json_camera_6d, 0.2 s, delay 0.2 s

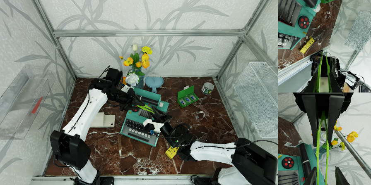R 63 89 720, -56 -73 39, 55 -68 -48, 33. L 9 62 707, 82 37 42, 55 -69 -47, 20. Camera 873, 0 -61 -79
{"right": {"position": [0.063, 0.089, 0.720], "rotation": [-0.617, 0.056, -0.785, 0.554, -0.678, -0.483], "gripper": 0.033}, "left": {"position": [0.009, 0.062, 0.707], "rotation": [-0.115, -0.623, 0.774, 0.554, -0.687, -0.471], "gripper": 0.020}}

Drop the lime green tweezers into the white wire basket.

{"right": {"position": [0.062, 0.091, 0.727], "rotation": [-0.620, 0.047, -0.784, 0.548, -0.689, -0.475], "gripper": 0.034}, "left": {"position": [0.009, 0.062, 0.708], "rotation": [-0.115, -0.623, 0.774, 0.554, -0.687, -0.470], "gripper": 0.020}}
